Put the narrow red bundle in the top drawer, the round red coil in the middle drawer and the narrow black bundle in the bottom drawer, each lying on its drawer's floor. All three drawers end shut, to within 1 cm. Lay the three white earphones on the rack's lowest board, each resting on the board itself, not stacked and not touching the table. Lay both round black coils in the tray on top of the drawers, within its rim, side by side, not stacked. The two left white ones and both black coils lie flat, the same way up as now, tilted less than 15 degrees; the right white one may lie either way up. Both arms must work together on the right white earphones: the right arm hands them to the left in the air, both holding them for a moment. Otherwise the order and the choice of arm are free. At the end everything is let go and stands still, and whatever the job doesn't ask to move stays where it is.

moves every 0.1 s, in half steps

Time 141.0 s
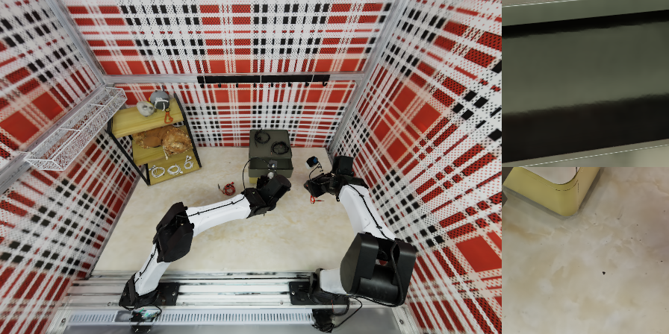C551 R562661353472576558589497546034 L521659360514543589599501484029

R490448510502480509490 L495500450
R488454508498478510490 L496498446
R488436518502476511490 L496498436
R491454512502482511490 L497498448
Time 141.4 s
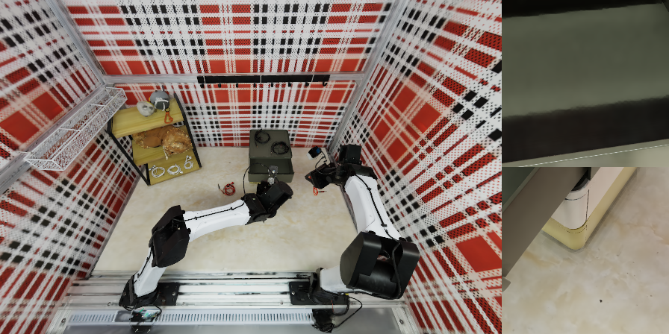C551 R561649356464573559584496555034 L521659353514543589599501484029

R486456509500480510490 L495498448
R481456510497476512490 L496498444
R479440520499472512490 L494498433
R483458513499478512490 L495498448
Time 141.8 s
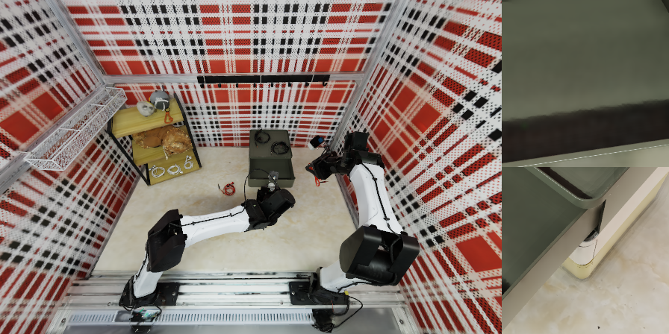C551 R559638360456569558577496564034 L521659346514543589599501484029

R472464508497476512490 L496498454
R461464508495472513490 L497498460
R455450519497468514490 L496498456
R435464514495466511490 L496498462
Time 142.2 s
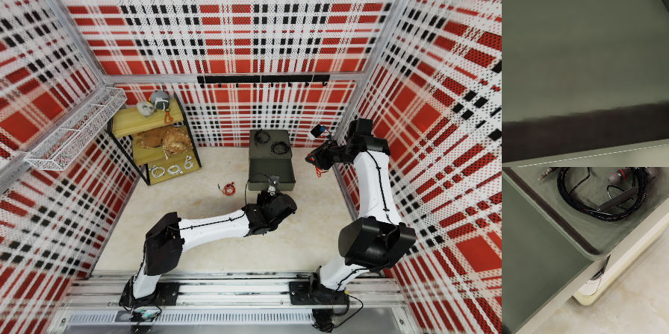C551 R555628363448565555569495572034 L521659342514543589599501484029

R411486505492464510490 L496498472
R402504499488466510490 L496498481
R403518501486470507490 L496498483
R409528504487474503490 L496498483
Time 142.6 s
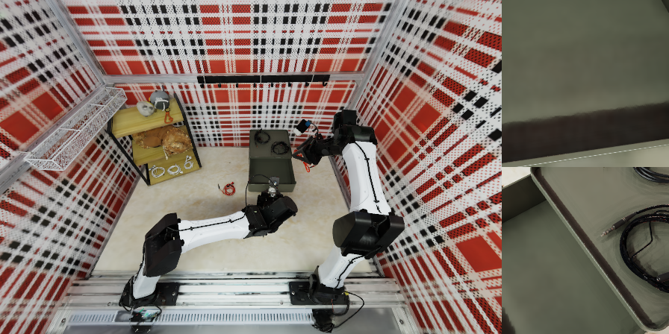C551 R541625363438565544555497583034 L521659341514543589599501484029

R409536504487474501490 L496498483
R437532506489482502490 L495498487
R441532509490484498490 L494498490
R436534512491484496490 L495498497
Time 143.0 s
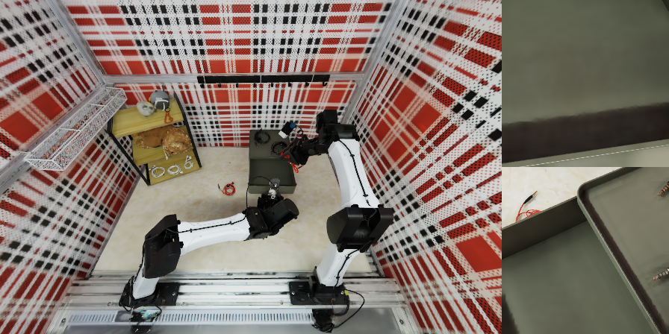C551 R529627363433566535546499589034 L521659339513544589599501485029

R417538512491480496490 L494498501
R436538510491484496490 L495498503
R442544512489486493490 L496498501
R442544514492486492490
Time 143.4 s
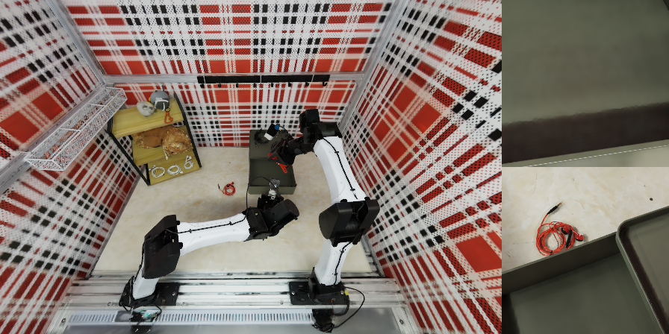C551 R517630364431567527536499593034 L521659338513544589599501484029

R441544516492486492490
R441544509492486492490
R451542509492488492490
R474552508491494494490
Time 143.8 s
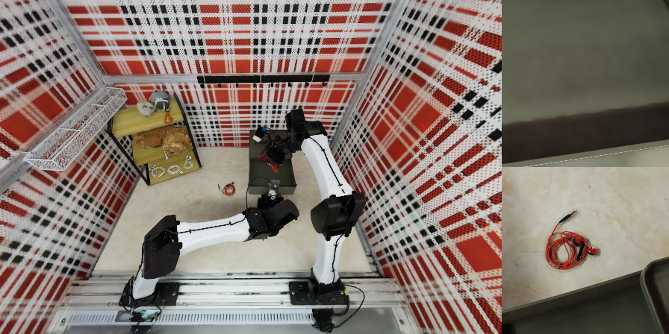C551 R508633365430568521528499596034 L521659338514544589599501484029

R488564508493498494490
R496582507493500496490
R498580508
R498542508
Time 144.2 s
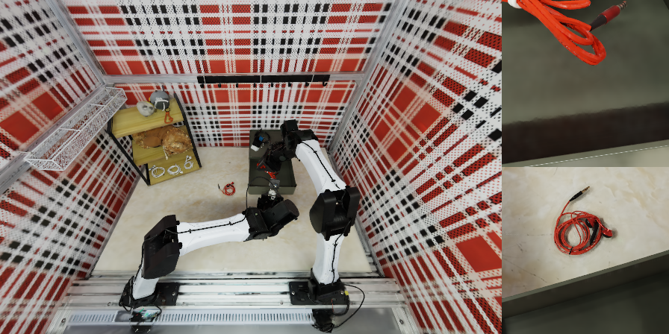C551 R507647364432572515527506596034 L521659338514544589599501484029

R498520510510500500490
R498514510512500501490
R499520506508500500490
R499526504
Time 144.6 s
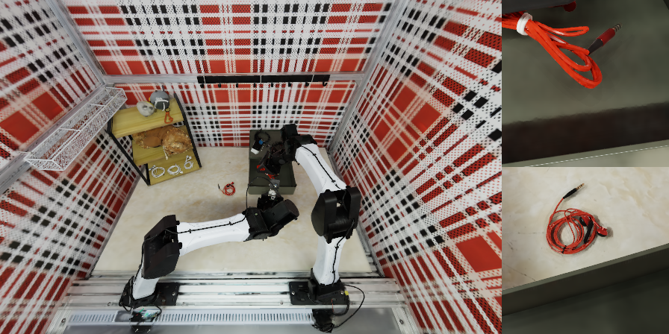C551 R507650365431571517527503596034 L521659338514544589599501484029

R499518506
R499514504
R500512502
R500516500
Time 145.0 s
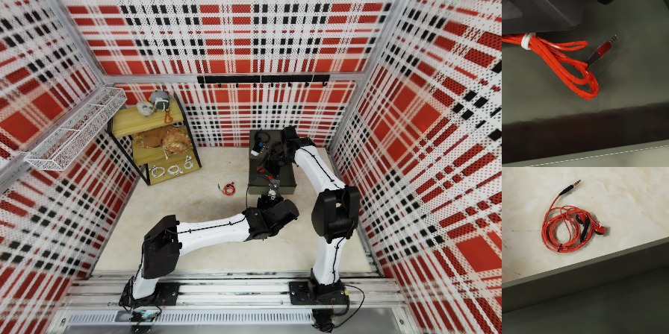C551 R507653365431570518527502596034 L521659338514544589599501484029

R500518500
R500516502
R500510500
R500504500
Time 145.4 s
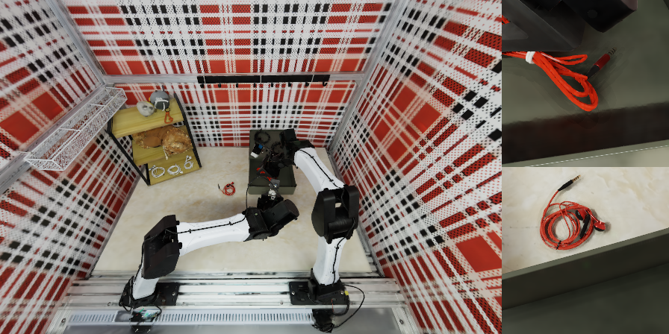C551 R507656365431570518527502596034 L521659338514544589599501484029

hold
hold
hold
hold
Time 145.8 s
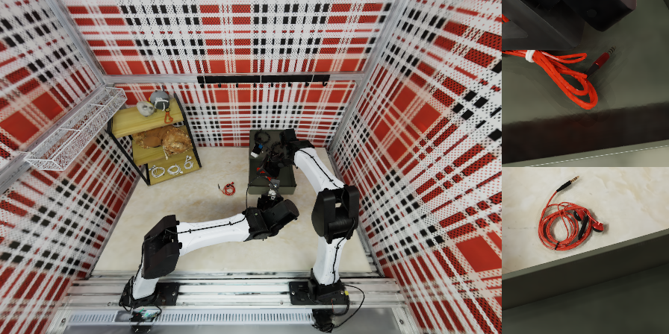C551 R507655366431570518527502596034 L521659338514544589599501484029

hold
hold
hold
hold
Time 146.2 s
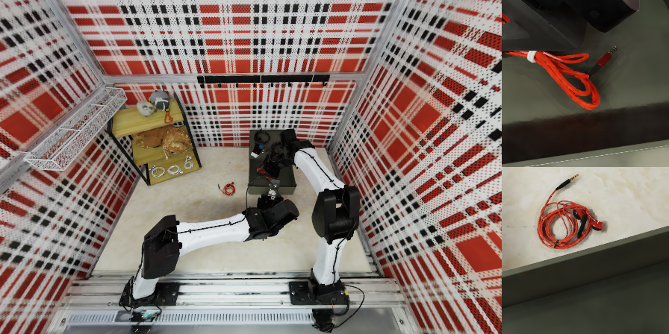C551 R507655365432571519528501596034 L521659338514544589599501484029

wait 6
R500502500500500500521
R500502500500500500521
R500500500500500500519
hold
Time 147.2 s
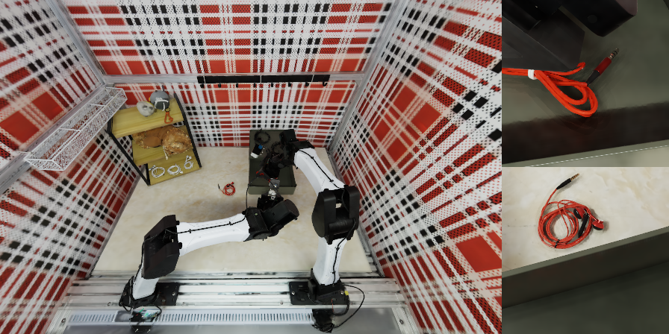C551 R507656365432571518528501596053 L521659338514544589599501484029

hold
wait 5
R500480500
R500458500
R500430500
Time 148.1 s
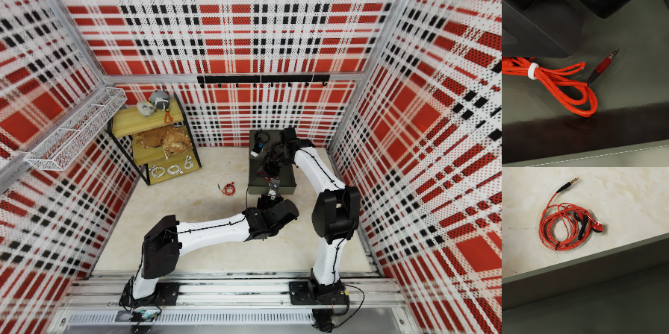C551 R507652366432570520528500596053 L521659338514544589599501484029

R500414500
R501434494
R522462493487514501500
R543490493481528502500
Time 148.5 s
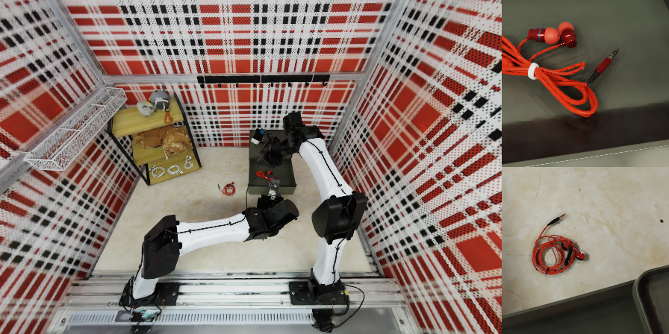C551 R507636366431568525529494596053 L521659338514544589599501484029

R564508498483542504500
R578500501490552508500
R586492511500556510500
R581488522506558510500
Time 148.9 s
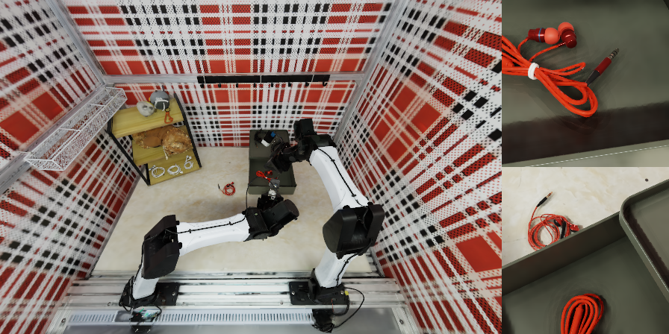C551 R518637362436568535549501587053 L521659338514544589599501484029

R577494532508558510500
R578500534506558510500
R582498535508560510500
R585496533508560510500
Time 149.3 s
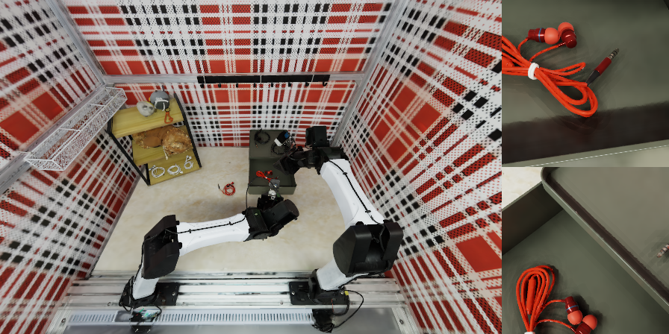C551 R529637363445565553570501572053 L521659338514544589599501484029

R586494529510560508500
R586492529512560509500
R588492530513560507500
R590492530513562507500
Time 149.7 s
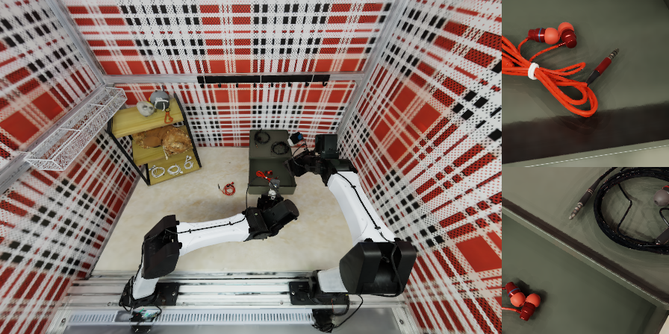C551 R540637364460562568586500551053 L521659338514544589599501484029

R592492529513562507500
R592492527513562507500
R595492525513562505500 L500498518
R595490523515562505500 L502498537
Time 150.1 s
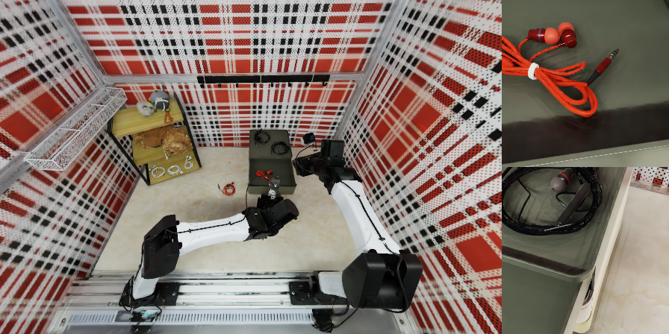C551 R551637365479558578596499527053 L520659339514544588599501484029

R594492521514560503500 L502498566
R590492518514558503500 L504498585
R567490519512542503500 L507504569
R556492517512534503500 L512512574
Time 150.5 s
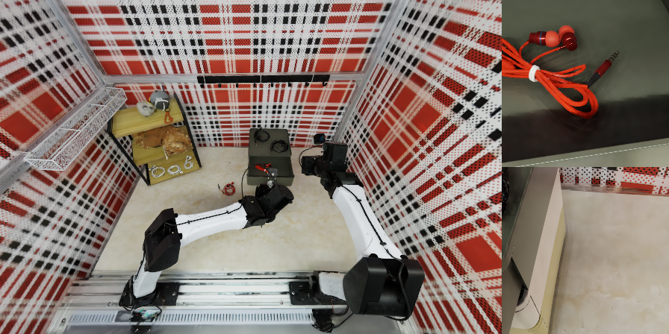C551 R560637366495555583600499506053 L519657349515546588598502482029

R548490515510530502500 L513518581
R541494511508524502500 L514518567
R532494511508518502500 L512518574
R526494510508514502500 L510518574
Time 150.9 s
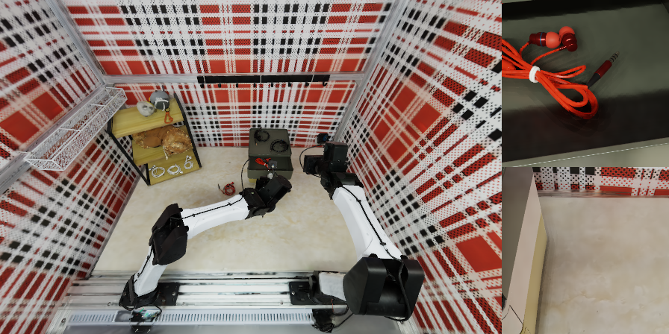C551 R563637366501554584600499499053 L520657358514545588598502483029

R523496509505512503500 L511518568
R521494509505510503500 L510518564
R520494511505510503500 L510516556
R516496510506508501500 L511516554
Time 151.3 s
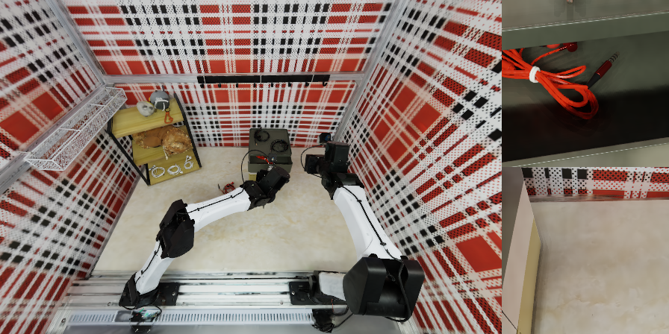C551 R564636367504552585600500496053 L520657367514545588599502483029

R511500507 L509516549
R505504505 L509518541
R502504502 L508518530
L508516528
